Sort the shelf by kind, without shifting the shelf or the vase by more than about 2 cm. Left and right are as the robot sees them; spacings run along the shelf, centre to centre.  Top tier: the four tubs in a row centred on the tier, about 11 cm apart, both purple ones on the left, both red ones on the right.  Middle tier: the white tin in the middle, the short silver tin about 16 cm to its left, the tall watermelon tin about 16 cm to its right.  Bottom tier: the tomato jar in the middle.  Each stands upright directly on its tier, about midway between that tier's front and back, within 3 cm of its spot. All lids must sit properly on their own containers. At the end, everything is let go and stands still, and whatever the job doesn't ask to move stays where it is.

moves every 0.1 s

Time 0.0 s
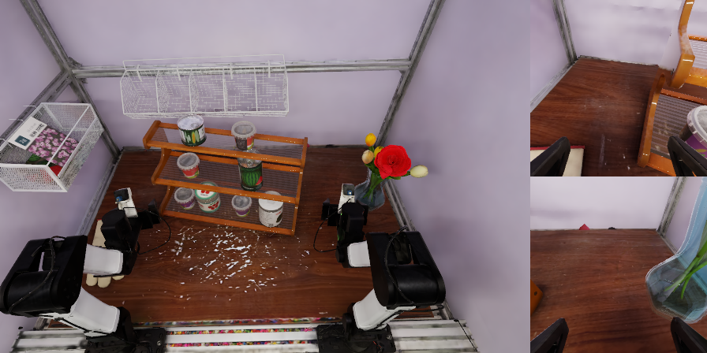C550 R564691382513533593599494488092 L395688380488529595599496514092

L508495495501503503491
L517490491502506506491
L531480485505511505495
L542471481509516504500
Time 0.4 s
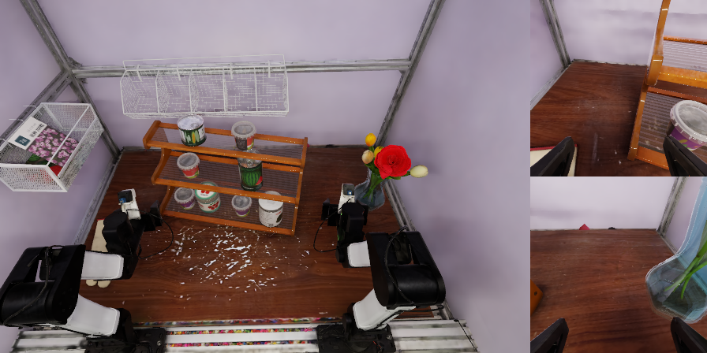C550 R564691382513533593599494488092 L401685377493526596600498508084

L548464485510517503500
L552462490510518502500
L553462497509517501500
L551463501508516500500
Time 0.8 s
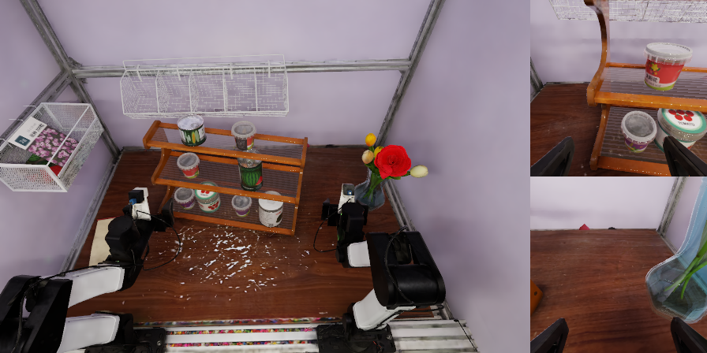C550 R564691382513533593599494488092 L418673374511515598599499489084

L543465504507513500500
L535467504507510500500
L520478503505506500500
L509486502503503501500
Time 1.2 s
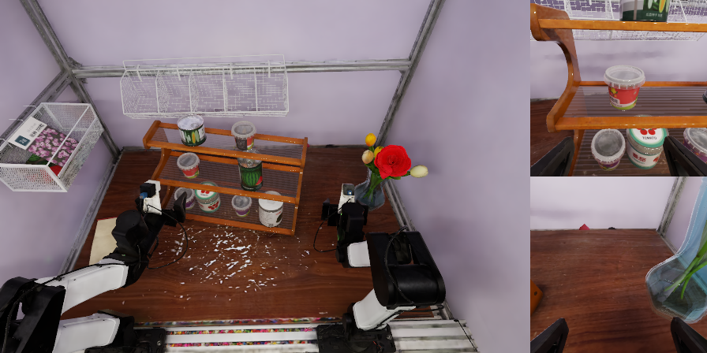C550 R564691382513533593599494488092 L429666375522510597597499478084

L502491502
L501491502
L501489502
L501488502503501500500
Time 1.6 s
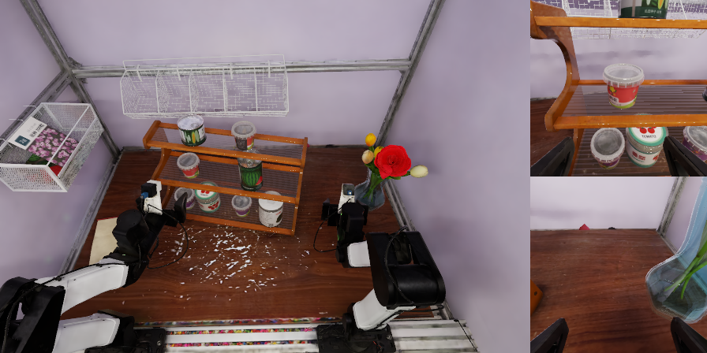C550 R564691382513533593599494488092 L429666375523510597597500477084

L501489502503501500500
L501493501
hold
hold
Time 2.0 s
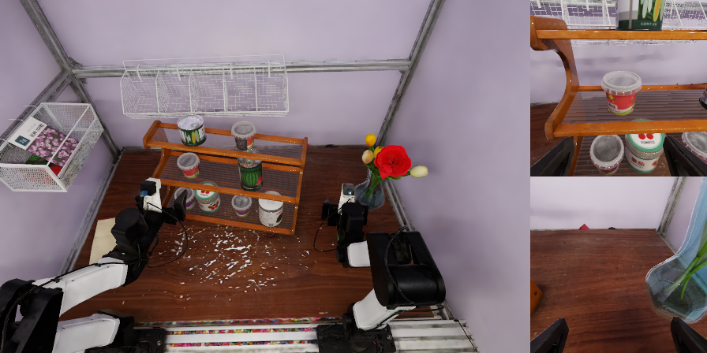C550 R564691382513533593599494488092 L430664375523508597597500476084

hold
L503501513
L507501526
L510502539
L512502542
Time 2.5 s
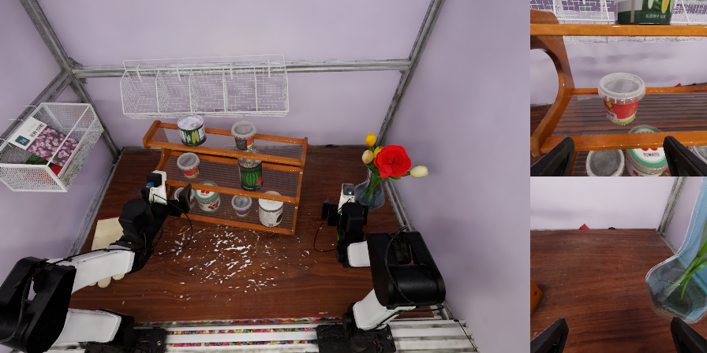C550 R564691382513533593599494488092 L432665384524511597597500476084

L511499536
L511498535503501499500
L512499537503501499500
L511500532503501499500
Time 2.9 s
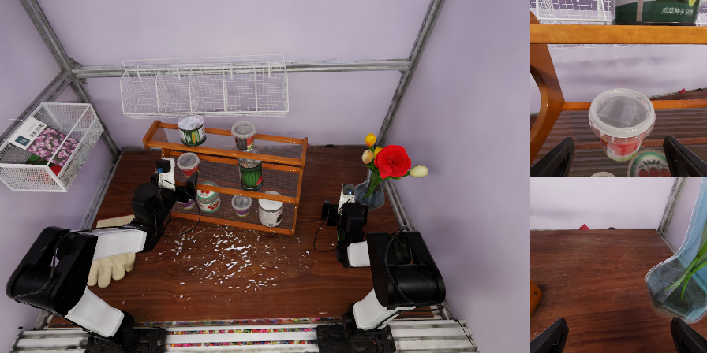C550 R564691382513533593599494488092 L435665396524509597597500476084

L510502530
L508502525
L507501520
L505503511
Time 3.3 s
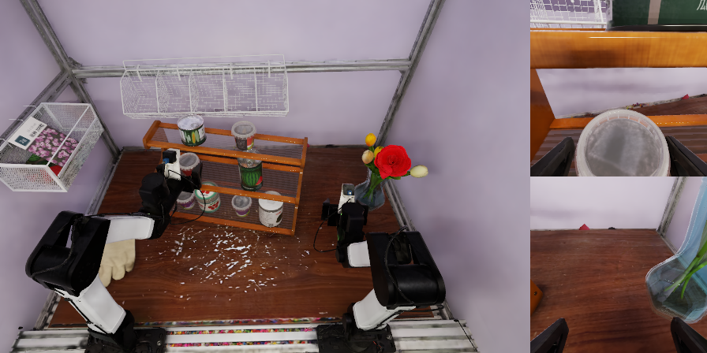C550 R564691382513533593599494488092 L437664404524508597597500476084

L503505504
L502506501
L502506501
L502506501500500500495
L502506501500500500495
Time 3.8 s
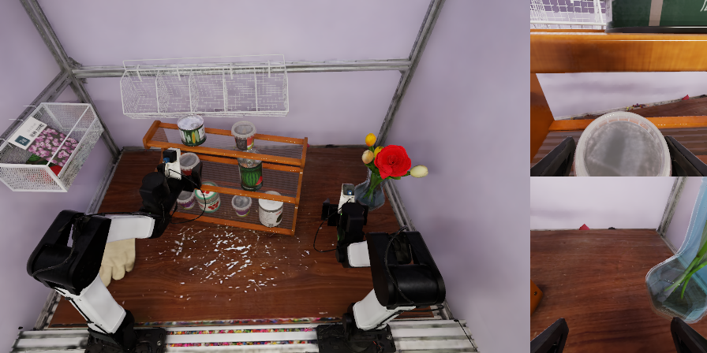C550 R564691382513533593599494488092 L437664405524507597597500476081

L502506501500500500493
L501503501500500500493
L501501500500500500493
L500500500500500500493
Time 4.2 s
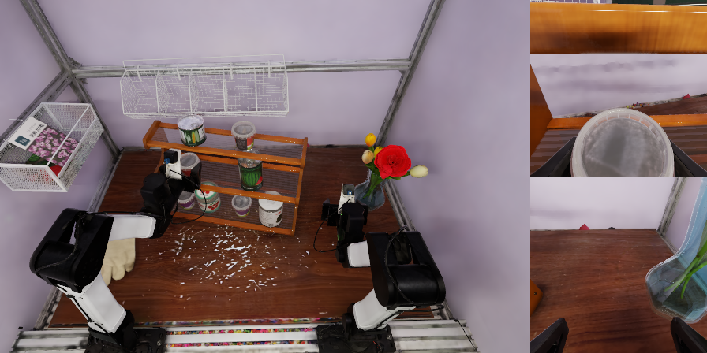C550 R564691382513533593599494488092 L437665405524508597597500476073

L500500500500500500493
L500500500500500500493
L500500500500500500493
L500500500500500500493
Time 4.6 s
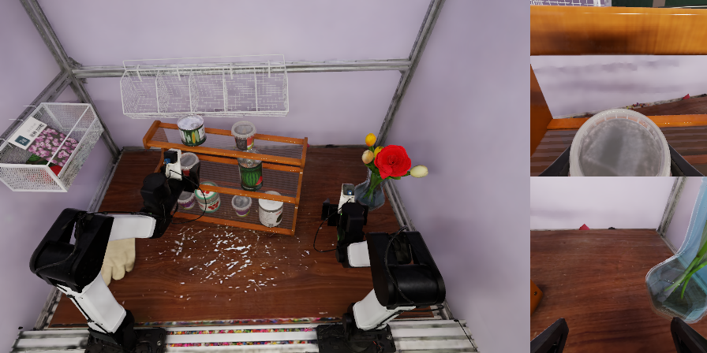C550 R564691382513533593599494488092 L437665405524508597597500476063

L500501500500500500493
L500500500500500500493
L500501500500500500495
L500500500500500500506
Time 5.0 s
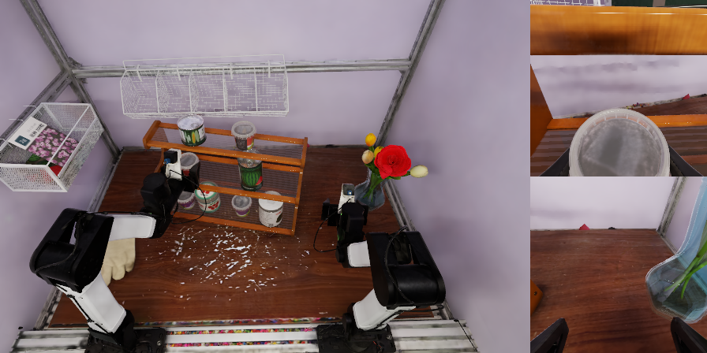C550 R564691382513533593599494488092 L437665405524507597597500476062

L500485500
L500470500
L500469500
L499469498
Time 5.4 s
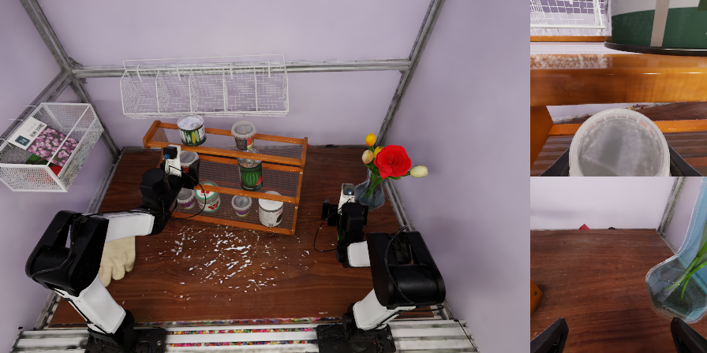C550 R564691382513533593599494488092 L438661406524508597597500476062

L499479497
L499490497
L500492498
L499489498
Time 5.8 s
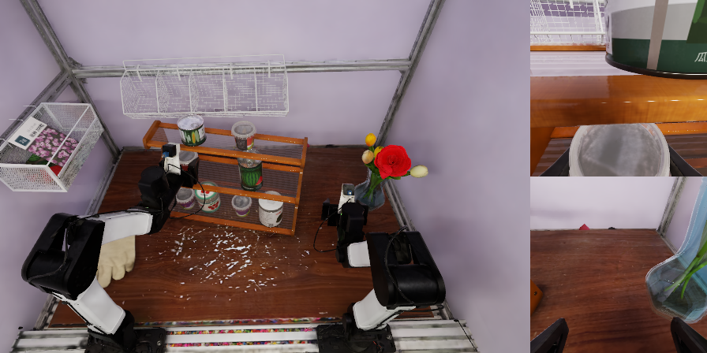C550 R564691382513533593599494488092 L437660405524509597597500476062

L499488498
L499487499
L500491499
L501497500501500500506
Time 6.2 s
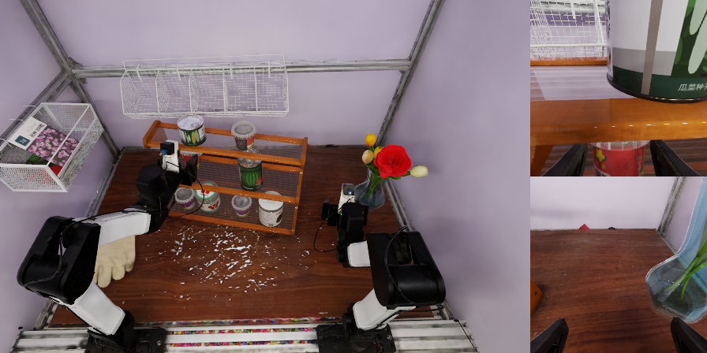C550 R564691382513533593599494488092 L437656405524507597597500476059

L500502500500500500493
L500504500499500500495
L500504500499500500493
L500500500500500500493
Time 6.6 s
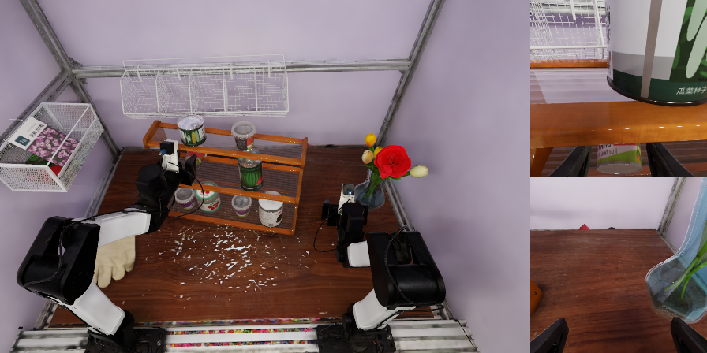C550 R564691382513533593599494488092 L437656405524507597597500476051

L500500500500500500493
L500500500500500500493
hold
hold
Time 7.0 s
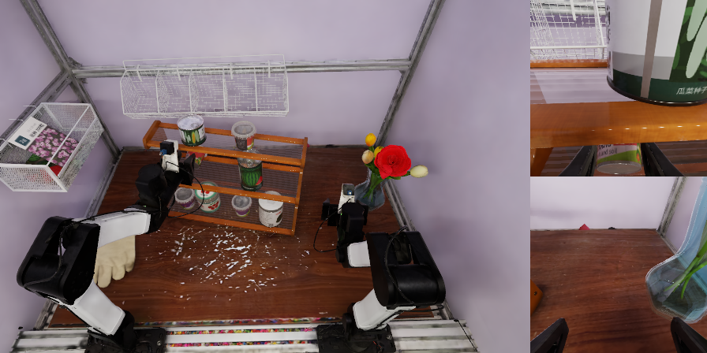C550 R564691382513533593599494488092 L437656405524507597597500476043

hold
hold
L499504497502500499534
L498508495504499499534
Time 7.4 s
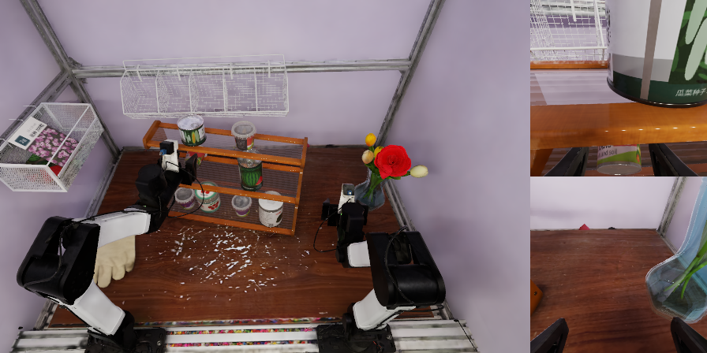C550 R564691382513533593599494488092 L437655405524505597597500476067

L498514493505499499518
L498521492504498499500
L498524494503498499500
L498523496
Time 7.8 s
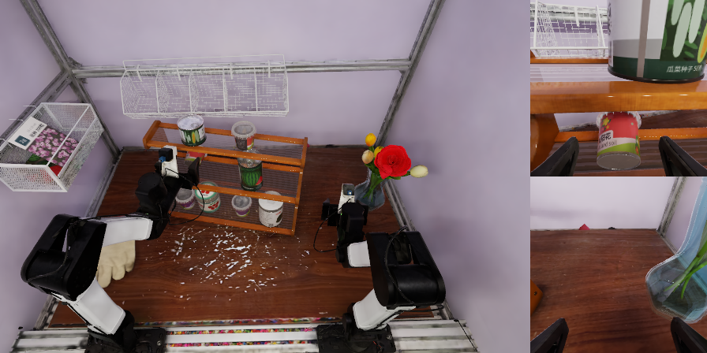C550 R564691382513533593599494488092 L437658403524500597597500476076

L498520497502499500500
L498518497
L498519497501499500500
L498521497
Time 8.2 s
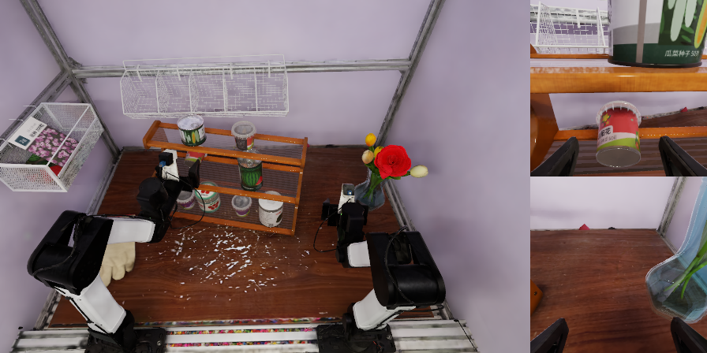C550 R564691382513533593599494488092 L437659402524496597597500476076

L498522498
L498520498
L498518498497499501500
L498517498497499501500
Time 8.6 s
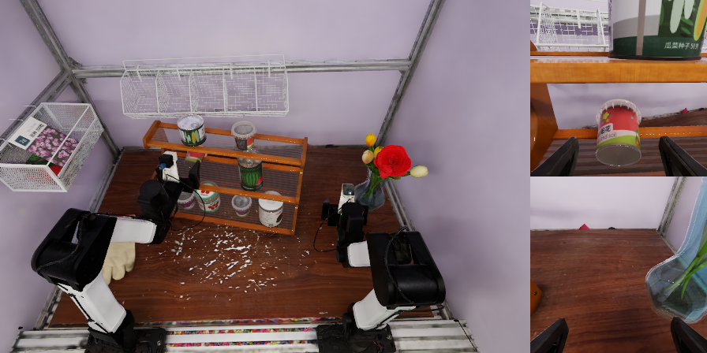C550 R564691382513533593599494488092 L437660402524494597597500476076

L498518498496499501500
L498518498496499501500
L498519498496499501500
L499517499496499501500
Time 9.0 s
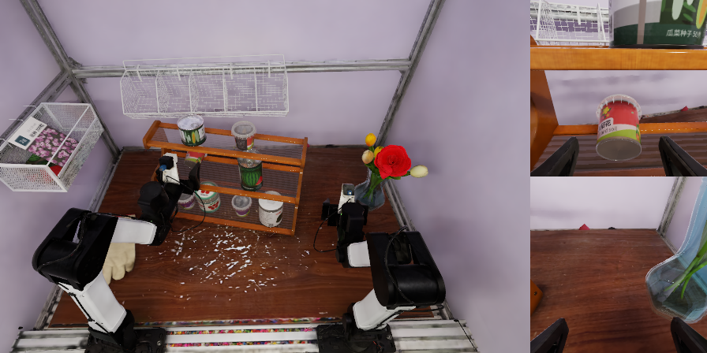C550 R564691382513533593599494488092 L437663402524496597597500476076

L499511500
L499504500
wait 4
L502500505
L503500509
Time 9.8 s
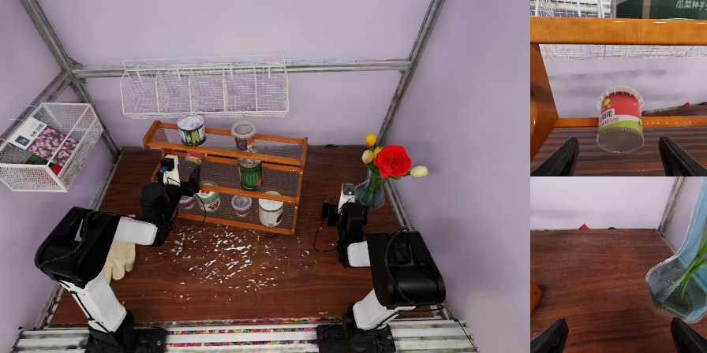C550 R564691382513533593599494488092 L436665402523498597597500477076

L503499509
L504495511
L505493511
L505494512
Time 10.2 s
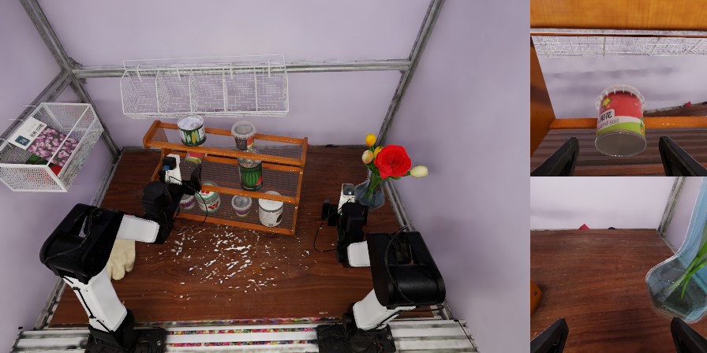C550 R564691382513533593599494488092 L437666404523498597597500477076

L505496512
L504497512
L503497510
L503497509
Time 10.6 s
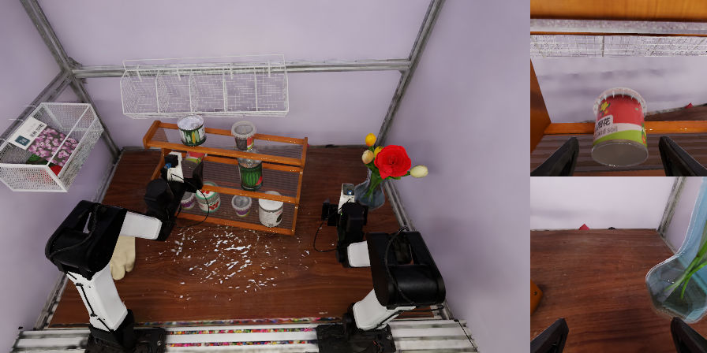C550 R564691382513533593599494488092 L438666407523498597597500477076

L503497508499500500500
L502497507
L502497505
L502498504
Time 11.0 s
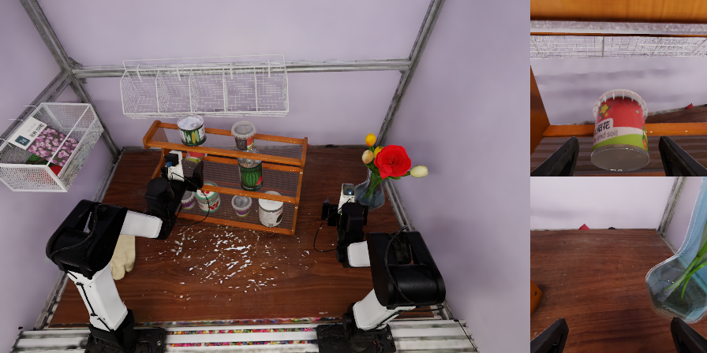C550 R564691382513533593599494488092 L438666407523498597597500477076

L502498504
L502497504
L502497503
L501499502
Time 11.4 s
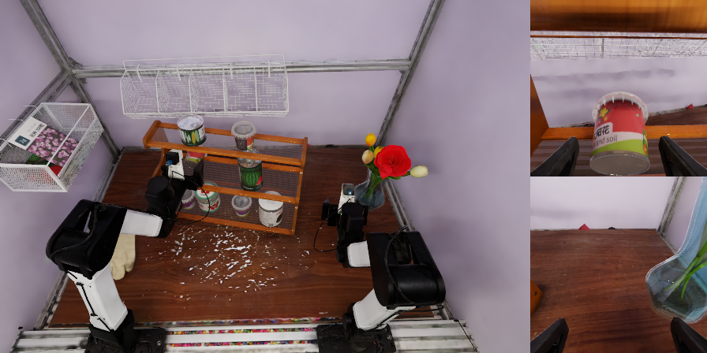C550 R564691382513533593599494488092 L438666408523498597597500477076

hold
hold
hold
hold
L500499500501500500495
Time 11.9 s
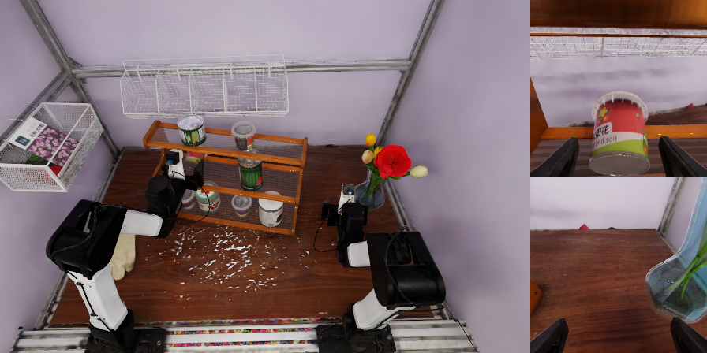C550 R564691382513533593599494488092 L438666408523499597597500477075

L500499500501500500495
L500499500501500500494
L500499500501500500494
L500499500501500500494
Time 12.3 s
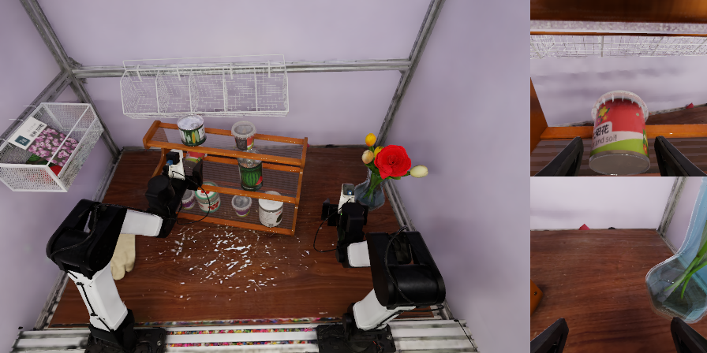C550 R564691382513533593599494488092 L438666408523499597597500477067

L500498500501500500494
L500498500501500500494
L501498500501500500494
L500498500501500500494
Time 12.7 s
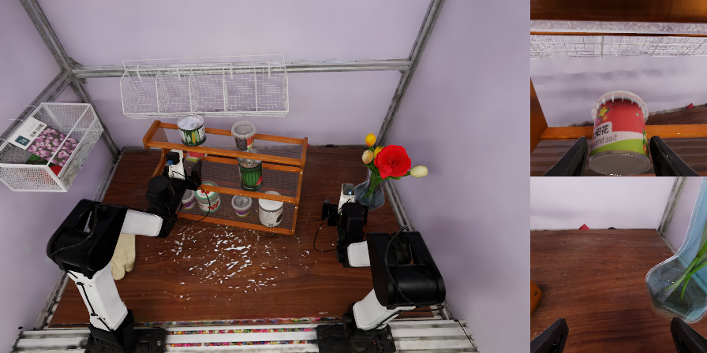C550 R564691382513533593599494488092 L438666408523499597597500477059

L500499500500500500494
L500499500500500500494
L500499500500500500494
L500499500500500500494
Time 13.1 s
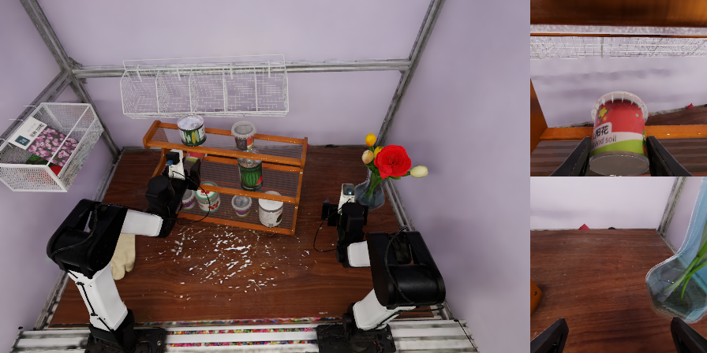C550 R564691382513533593599494488092 L438666408523498597597500477052

L500499500500500500494
L500499500500500500495
L500499500500500500495
L500497498500500500507
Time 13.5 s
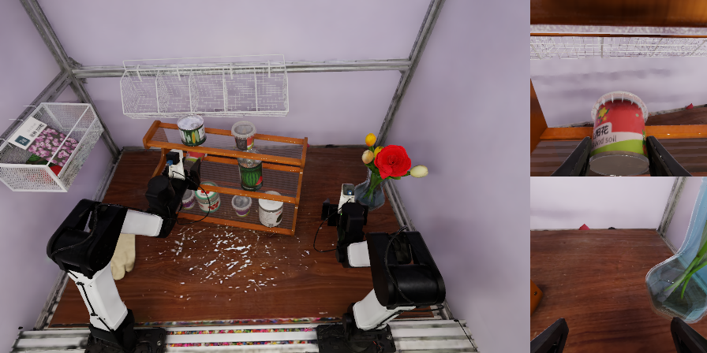C550 R564691382513533593599494488092 L438666408523498597597500477051

L499495497
L498494492
L497493486
L495493479
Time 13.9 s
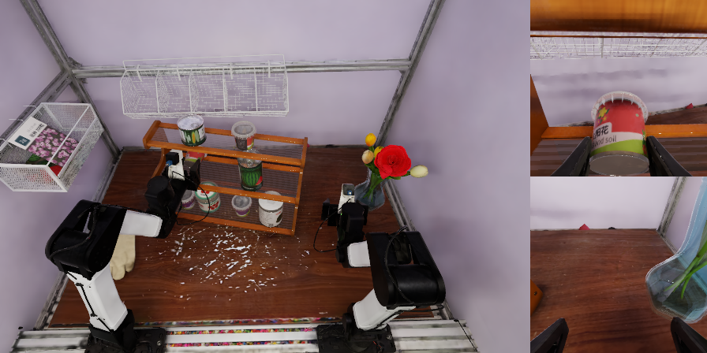C550 R564691382513533593599494488092 L438666407523499597597500477051

L494494475
L495495479
L496495482
L496495484
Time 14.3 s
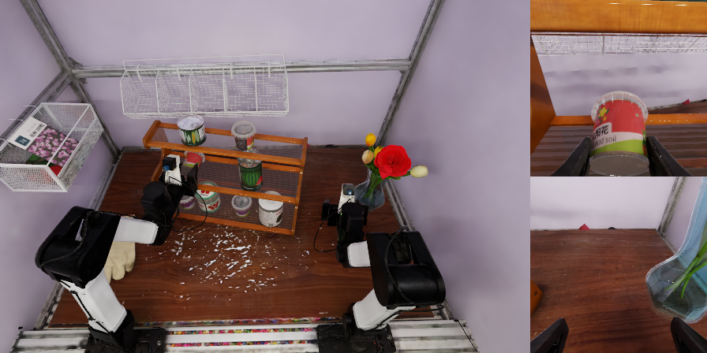C550 R564691382513533593599494488092 L437666402523500597597500477051

L496494484
L496494485
L497494488
L497495488
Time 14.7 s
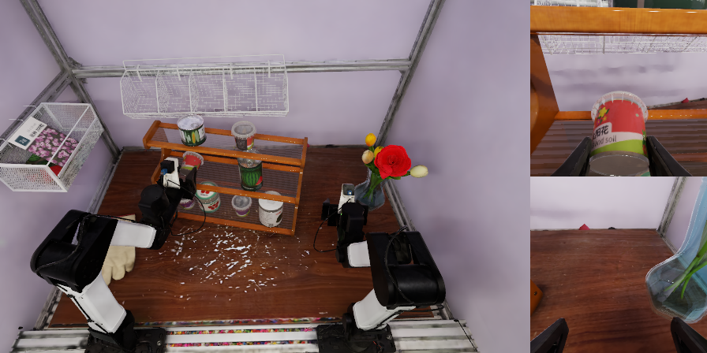C550 R564691382513533593599494488092 L436666400523500597597500477051

L497496487
L496496487
L497496489
L498496492
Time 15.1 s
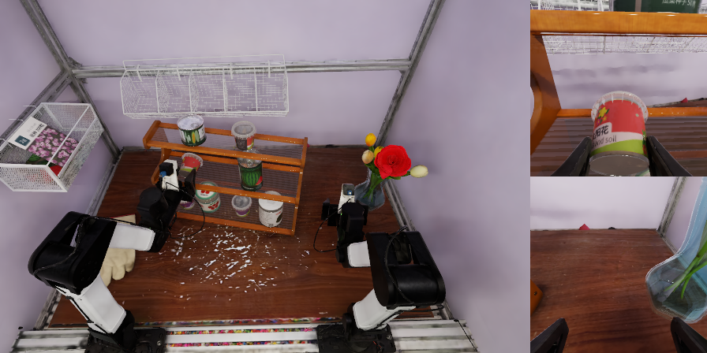C550 R564691382513533593599494488092 L436666398523500597597500477051

L498496493501500500526
L498496493501500500526
L498496493501500500515
L498496495
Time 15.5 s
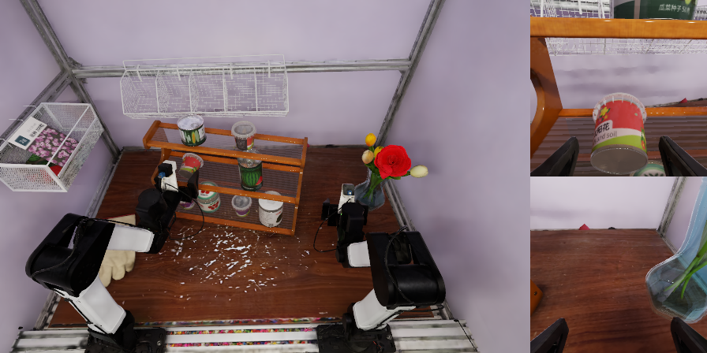C550 R564691382513533593599494488092 L436665396523499597597500477076

L499498498
hold
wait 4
L501502505497500501500
L503503509494500502500
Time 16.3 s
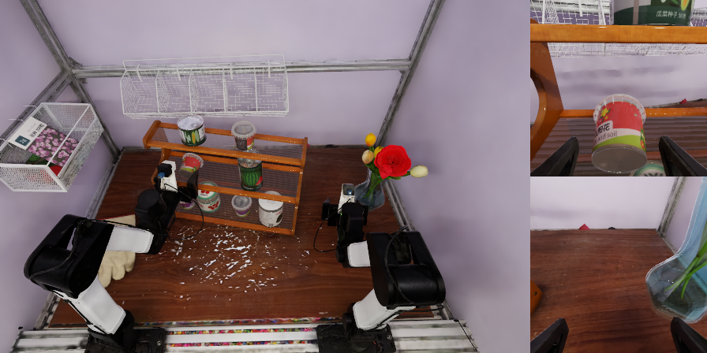C550 R564691382513533593599494488092 L436665396523499597597500477076

L504505515490500502500
L505503519489500502500
L505505519489500502500
L504509516489500502500
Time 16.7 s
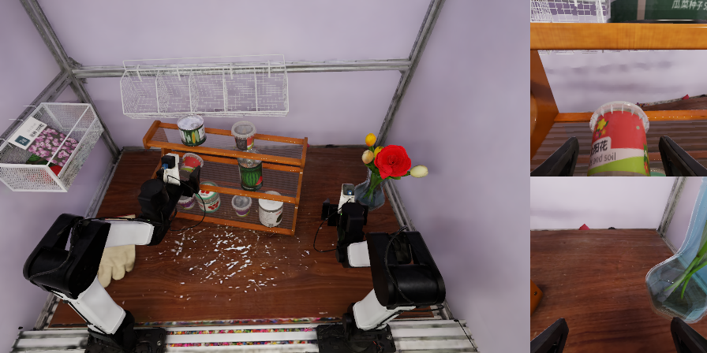C550 R564691382513533593599494488092 L437665400523505597597501477076

L503512512491500502500
L502512510493500501500
L501510507495500500500
L501509507496500500500
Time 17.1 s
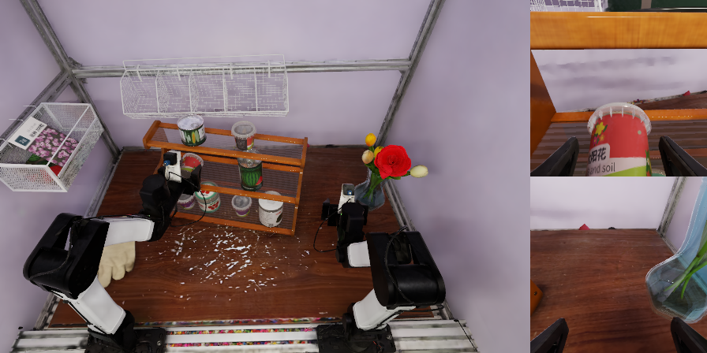C550 R564691382513533593599494488092 L437665402523510597597501477076

L502509506497500500500
L502508506497500500500
L502508506497500500495
L502507506497500500495
